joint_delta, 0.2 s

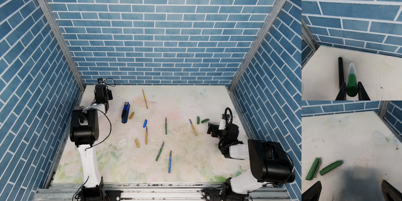R joints -7 90 20 43 0 1, 373 -353 61, 88 -12 -46, -14 -99 -1, 92. L joints 4 126 83 20 -9 -4, 612 368 107, 89 20 -41, 22 -98 0, 17. Camera -120 73 888, 64 -2 -77, -1 -100 1

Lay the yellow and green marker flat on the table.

L497527523402510488497
